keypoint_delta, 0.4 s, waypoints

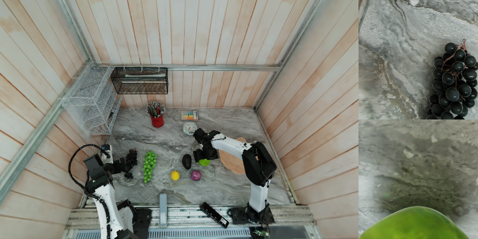R 154 871 384, -1 100 -1, 98 1 18, 93. L -343 759 323, -12 71 70, 98 -1 18, 91. Camera 910, 0 78 63, 100 0 0

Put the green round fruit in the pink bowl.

R500507500506500498498499497 L499500500505499500496501499
